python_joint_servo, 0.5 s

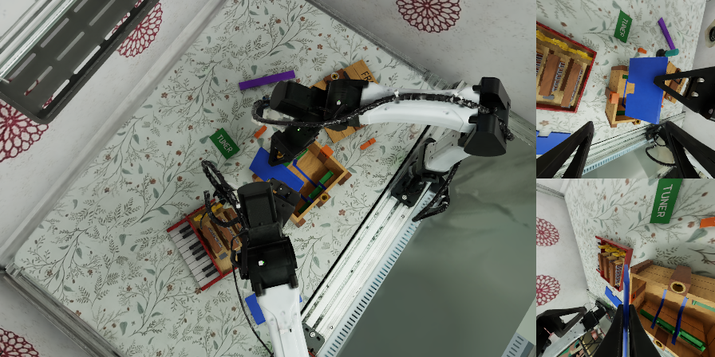R joints 24 95 77 -45 -30 42, 324 -63 175, 17 62 -77, -12 -76 -64, 6. L joints -41 91 85 -56 11 -50, 269 27 214, 23 -44 -87, 4 -89 46, 92. Camera 219 106 985, 11 -15 -98, -81 -59 0
right.servo_j([0.420, 1.659, 1.336, -0.789, -0.532, 0.740])
right.gripper.move(0.006)
left.servo_j([-0.718, 1.595, 1.475, -0.969, 0.183, -0.872])
left.gripper.move(0.092)

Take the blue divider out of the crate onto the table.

right.servo_j([0.394, 1.652, 1.247, -0.488, -0.756, 0.800])
right.gripper.move(0.000)
left.servo_j([-0.720, 1.583, 1.469, -0.920, 0.197, -0.847])
left.gripper.move(0.093)
